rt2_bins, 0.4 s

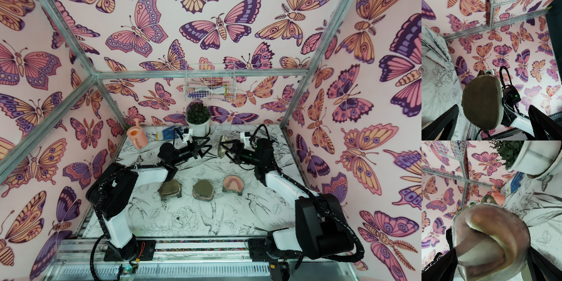R 372 -113 228, 52 84 -15, 14 -25 -96, 89. L 387 -36 249, 34 -92 18, -29 8 95, 95. Camera -49 -48 798, 64 0 -77, -1 -100 -1

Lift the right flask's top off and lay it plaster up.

0 141 112 112 75 141 128 94 130 148 127 129 128 126 0
